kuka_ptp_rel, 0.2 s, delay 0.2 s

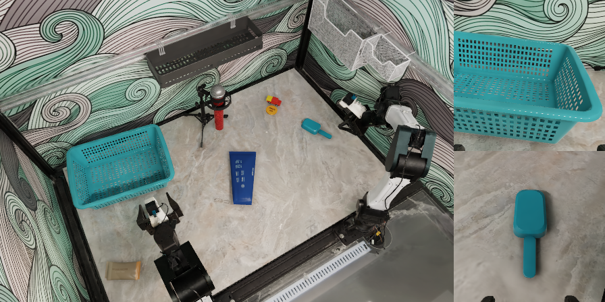R joints -42 93 63 -40 -39 -58, 326 -457 128, 62 29 -73, 41 -91 -1, 43. L joints 2 92 13 73 7 -4, 372 293 138, 99 -10 -10, -9 -99 10, 90. Camera -146 305 1189, 46 -25 -85, -49 -87 -1

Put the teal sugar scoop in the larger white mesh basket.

R: PTP_REL {A1 1.38, A2 2.95, A3 -3.30, A4 7.32, A5 0.56, A6 1.70}
R: GRIP(41.7)
